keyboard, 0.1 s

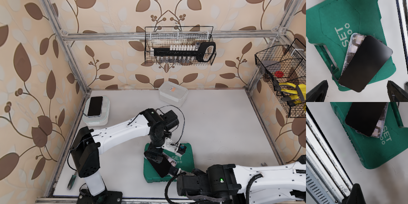R 123 746 214, -19 92 34, 48 -22 85, 0. L 12 751 355, 14 99 -6, -38 0 -92, 90. Camera 893, -3 75 66, 100 4 0

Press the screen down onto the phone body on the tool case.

R> d2 k2 e1 L> a2 e6
